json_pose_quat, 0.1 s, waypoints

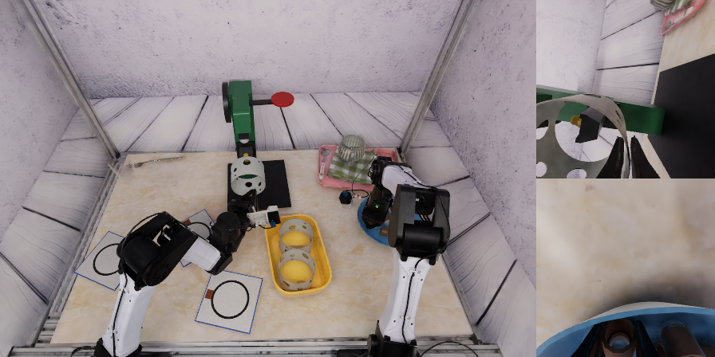R 404 -378 21, 0 -2 -100, 87 -49 1, 26. L 452 1 122, 93 -36 0, -6 -18 -98, 5. Camera -133 -49 875, 65 0 -76, -2 -100 -2
{"right": {"position": [0.404, -0.378, 0.021], "rotation": [0.006, 0.862, 0.506, -0.006], "gripper": 0.026}, "left": {"position": [0.452, 0.001, 0.122], "rotation": [0.343, -0.455, 0.539, -0.620], "gripper": 0.005}}

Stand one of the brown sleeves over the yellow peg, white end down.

{"right": {"position": [0.407, -0.377, 0.040], "rotation": [0.010, 0.864, 0.504, -0.002], "gripper": 0.011}, "left": {"position": [0.476, 0.002, 0.127], "rotation": [0.335, -0.451, 0.549, -0.618], "gripper": 0.000}}
